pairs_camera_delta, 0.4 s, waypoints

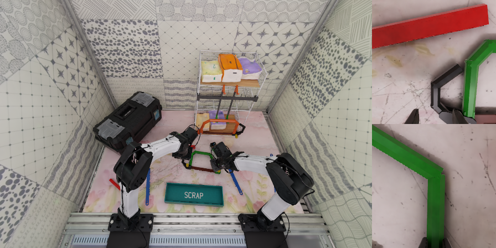R 173 232 942, -16 27 95, 94 -26 23, 15. L -17 184 923, 3 43 90, 99 13 -9, 35. Camera 894, 1 -63 -78

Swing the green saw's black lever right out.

R: position x=+0 y=+0 z=+0 rotation rx=+0.1 ry=-0.3 rz=-0.1 grip=-15 | L: position x=-1 y=+6 z=+10 grip=-1
